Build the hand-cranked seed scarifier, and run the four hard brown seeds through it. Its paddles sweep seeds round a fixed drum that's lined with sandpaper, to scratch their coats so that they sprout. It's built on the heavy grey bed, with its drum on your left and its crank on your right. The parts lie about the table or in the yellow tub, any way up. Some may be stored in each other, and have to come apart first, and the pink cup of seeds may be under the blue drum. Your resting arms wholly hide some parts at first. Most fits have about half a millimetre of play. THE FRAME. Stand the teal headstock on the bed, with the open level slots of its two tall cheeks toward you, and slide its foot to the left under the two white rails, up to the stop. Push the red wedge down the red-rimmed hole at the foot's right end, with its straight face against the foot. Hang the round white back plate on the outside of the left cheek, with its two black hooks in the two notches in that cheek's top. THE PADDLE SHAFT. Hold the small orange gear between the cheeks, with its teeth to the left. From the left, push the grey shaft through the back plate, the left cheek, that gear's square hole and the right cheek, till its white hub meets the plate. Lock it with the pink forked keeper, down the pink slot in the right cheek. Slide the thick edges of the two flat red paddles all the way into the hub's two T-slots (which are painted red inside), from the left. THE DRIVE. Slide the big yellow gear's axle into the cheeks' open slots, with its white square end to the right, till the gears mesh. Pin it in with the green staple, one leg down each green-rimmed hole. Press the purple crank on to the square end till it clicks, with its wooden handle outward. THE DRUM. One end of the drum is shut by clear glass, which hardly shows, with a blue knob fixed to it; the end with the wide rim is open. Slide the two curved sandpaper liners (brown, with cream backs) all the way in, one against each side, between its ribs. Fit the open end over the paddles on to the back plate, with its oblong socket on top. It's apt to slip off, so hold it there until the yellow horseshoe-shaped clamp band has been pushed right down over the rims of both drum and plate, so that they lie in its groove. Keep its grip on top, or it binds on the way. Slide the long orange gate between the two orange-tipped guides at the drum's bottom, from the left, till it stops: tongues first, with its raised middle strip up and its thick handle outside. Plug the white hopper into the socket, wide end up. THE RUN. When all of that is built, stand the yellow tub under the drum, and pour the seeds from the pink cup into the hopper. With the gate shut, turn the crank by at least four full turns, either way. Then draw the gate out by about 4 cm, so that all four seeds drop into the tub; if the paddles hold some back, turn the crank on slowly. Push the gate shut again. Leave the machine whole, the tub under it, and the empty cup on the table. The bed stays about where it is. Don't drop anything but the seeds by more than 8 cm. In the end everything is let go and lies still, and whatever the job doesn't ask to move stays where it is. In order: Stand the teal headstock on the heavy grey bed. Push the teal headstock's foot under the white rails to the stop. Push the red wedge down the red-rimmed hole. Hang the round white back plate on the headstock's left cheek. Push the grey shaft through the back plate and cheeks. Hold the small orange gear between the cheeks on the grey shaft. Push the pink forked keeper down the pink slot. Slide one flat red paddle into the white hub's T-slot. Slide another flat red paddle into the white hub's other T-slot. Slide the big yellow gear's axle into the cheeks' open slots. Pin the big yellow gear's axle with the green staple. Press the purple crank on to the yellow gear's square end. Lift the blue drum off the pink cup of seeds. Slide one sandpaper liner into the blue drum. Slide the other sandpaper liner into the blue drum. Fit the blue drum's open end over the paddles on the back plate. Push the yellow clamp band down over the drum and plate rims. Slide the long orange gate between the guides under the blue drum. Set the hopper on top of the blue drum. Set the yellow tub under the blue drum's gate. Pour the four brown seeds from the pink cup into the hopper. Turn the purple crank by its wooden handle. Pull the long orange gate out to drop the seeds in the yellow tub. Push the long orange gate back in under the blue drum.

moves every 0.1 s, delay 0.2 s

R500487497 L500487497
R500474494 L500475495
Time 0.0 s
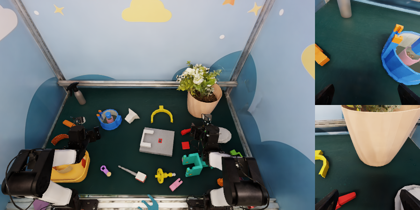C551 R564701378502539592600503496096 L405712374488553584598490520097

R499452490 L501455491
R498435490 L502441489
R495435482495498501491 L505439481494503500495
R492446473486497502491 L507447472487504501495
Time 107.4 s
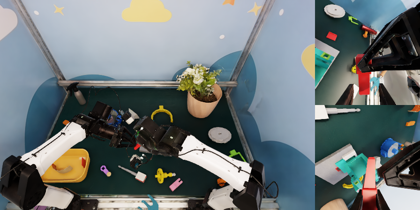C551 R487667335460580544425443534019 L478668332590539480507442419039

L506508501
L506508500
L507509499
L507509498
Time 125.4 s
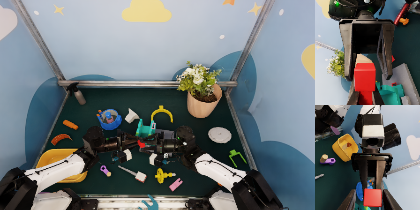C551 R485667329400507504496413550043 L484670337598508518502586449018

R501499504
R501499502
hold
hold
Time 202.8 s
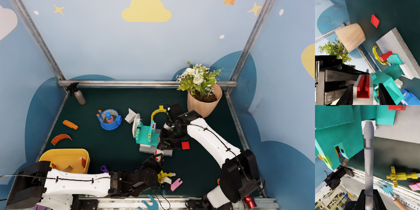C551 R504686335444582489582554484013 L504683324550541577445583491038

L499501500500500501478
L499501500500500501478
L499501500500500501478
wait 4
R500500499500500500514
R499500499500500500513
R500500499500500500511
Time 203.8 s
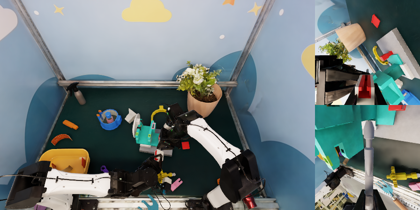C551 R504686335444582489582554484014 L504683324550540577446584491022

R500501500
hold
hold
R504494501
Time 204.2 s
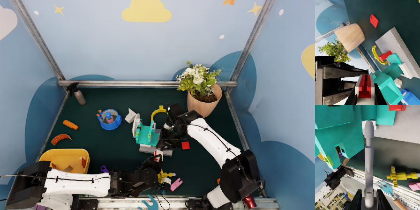C551 R504686335444582489582554484025 L504683324549541577445583491022

R509487502
R514479503 L501498500
R518476502
R517478498
R516482495498498499500
R510489493497497499500
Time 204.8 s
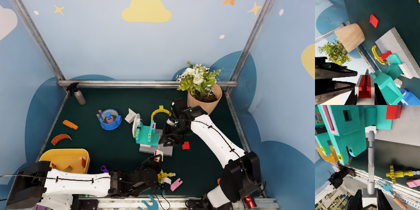C551 R507680337443582492582555483025 L504683324549541577445583491022

R506495493497497499500
R503499494497498500500
R502501496
R501501497
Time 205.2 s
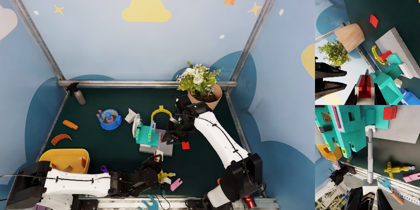C551 R511675337444582491582554483025 L504683324549541577445583491022

R501501498
R500501498
hold
hold
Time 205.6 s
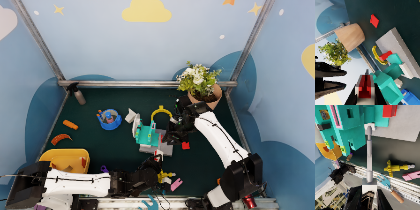C551 R511675336444582490582554483025 L504683324549541577445583491022

hold
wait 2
R507504499502497497500 L497487497498500499490
R513507496504494494500 L494474494497500499490
R520511494506491491500 L489461492496499499490
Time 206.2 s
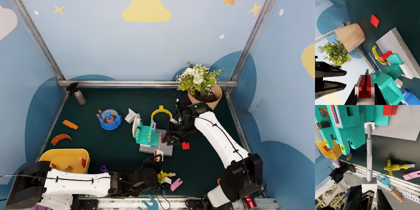C551 R511675336444582489582555484025 L504683324549541577445583491022

R524514492506490489500 L484455491494498498490
R528516490507489487500 L480457491493498499490
R530516488506488487506 L478464489493498502490
R530515487506487487506 L477469488492498504490
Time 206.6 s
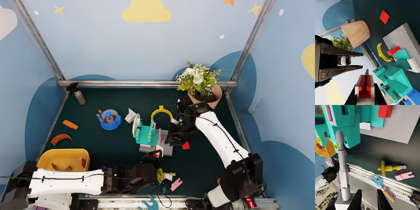C551 R514676336447584489585552491025 L504671324550540577448585489022

R530515488506486487500 L477470488492498504490
R524512490504489489500 L480482490494499504490
R524512490503489489500 L479481490494499504490
R525512489503488489500 L478479490493499505490
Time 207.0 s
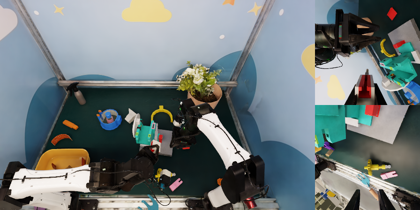C551 R521680334457589488590544504030 L501656322549542576452586484022

R528514487503487488500 L479468489493498503490
R523511488502489490500 L483477491494499502490
R524510489502489490505 L481484492493498504490
R525511489501488490505 L479488494491497507490
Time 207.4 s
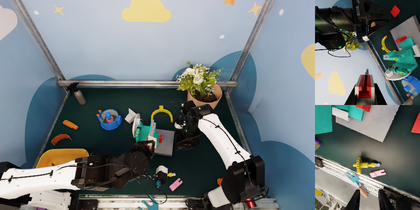C551 R527684332466593486592536516030 L496642320549544575454586479022

R528513487501486489500 L477477495490496505490
R523511488500489490500 L481485496492496504490
R527512486500486489500 L478497502487494504490
R532514485499482488500 L477508508482491505490
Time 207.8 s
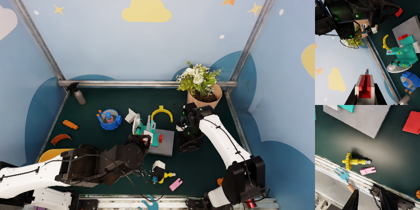C551 R532686330474595485592529527034 L493630319549547574457586474022

R538516483497479486505 L478518515477489502490
R540517482496476486505 L478526517475488499490
R540517482495475486505 L478536515474488499490
R540517481493474486500 L482536513474489497490
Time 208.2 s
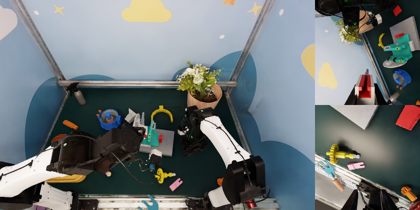C551 R538690328483597482589523539036 L489626323544553572462584461022

R540516481492474487500 L485533511474489495490
R540516481491474487500 L485530510474488493490
R540516481489474488500 L485529508474488493490
R539516481487474489500 L486528506475488492490
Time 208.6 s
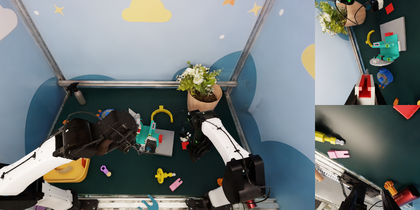C551 R549695325499597476579516560040 L482634331537567564475574437022

R538516482486474489500 L486526505475488492490
R538516482485474490500 L485525504475487491490
R537515483485474491500 L485525503475487491490
R537514485485474492500 L485524502475487491490
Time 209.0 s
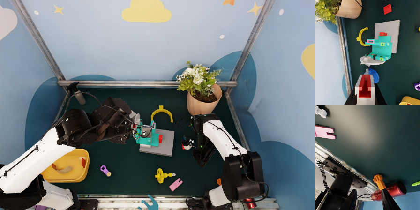C551 R558699321511595469567516573040 L477638336536574557490563423022

R536513485484474493500 L485523500475487490490
R536513485483475493500 L485523499474487490490
R535512485482475494500 L486522498474487489490
R534512485482476494500 L486522497474487489490
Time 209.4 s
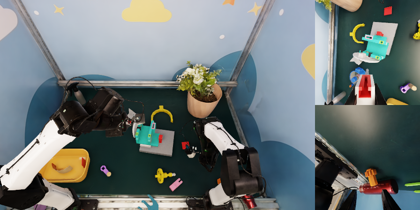C551 R567703318523590462550523584040 L472642341537579548510548413022

R530509486484479495500 L487520496474487489490
R526506487485482495500 L487519495474487488490
R519502490489487496500 L487518494474487488490
R513500491491491496500 L487516494474486487490
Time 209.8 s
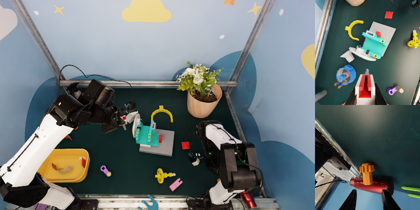C551 R575708315534583455532534588040 L466644346541582540531528409022

R509499490493494496500 L488515493474487486490
R508499489493496496500 L489514493474487485490
R507498489494497496500 L490513493475488486490
R507498489494497496500 L492512491477489487490
